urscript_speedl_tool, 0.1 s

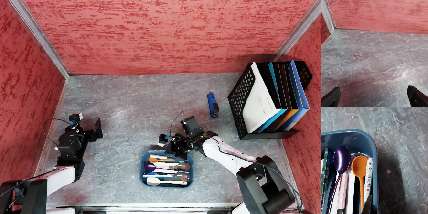R 38 810 216, -69 72 -5, 6 12 99, 5. L -320 764 337, 0 34 94, 100 -8 3, 90. Camera 871, 1 88 48, 100 -1 0

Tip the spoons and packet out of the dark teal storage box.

speedl(in_tool([0.009, 0.079, -0.042, -0.63, -0.07, 0.31]), a=5) # right
rq_move(255) # right
speedl(in_tool([0.000, 0.000, 0.000, 0.00, 0.00, 0.00]), a=5) # left
rq_move(0) # left
